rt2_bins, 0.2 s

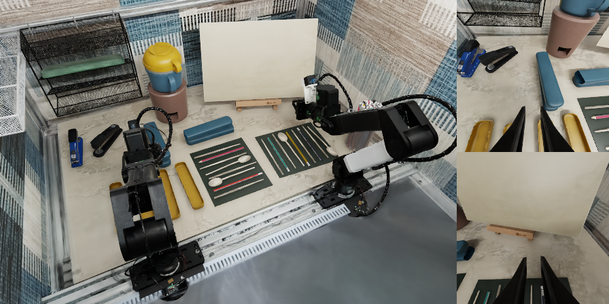R 333 -323 126, 93 -6 -36, -9 -99 -5, 23. L 335 261 116, 82 -12 -56, -11 -99 4, 22. Camera -382 294 851, 61 -28 -74, -42 -91 0

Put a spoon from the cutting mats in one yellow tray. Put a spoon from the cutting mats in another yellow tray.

0 117 131 127 130 143 128 196 115 117 131 130 144 129 196
